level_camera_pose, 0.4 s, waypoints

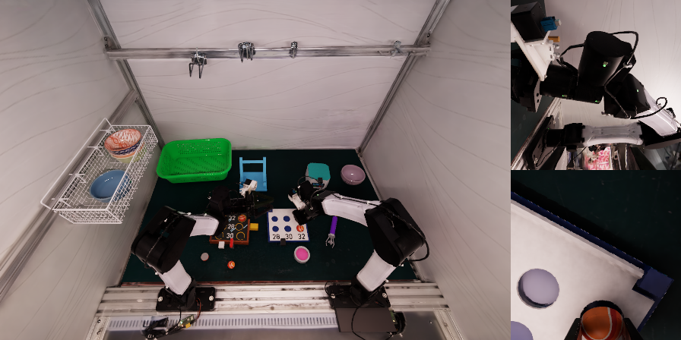R 192 840 435, -14 96 25, 87 0 49, 31. L 49 664 402, 100 -1 9, -1 -100 0, 45. Camera 874, -1 76 65, 100 1 0
R548710359486596525587500549031 L512666350600499509499400500045

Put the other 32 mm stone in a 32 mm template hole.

R548710358486596524587500549041 L512666350600500509500400500046
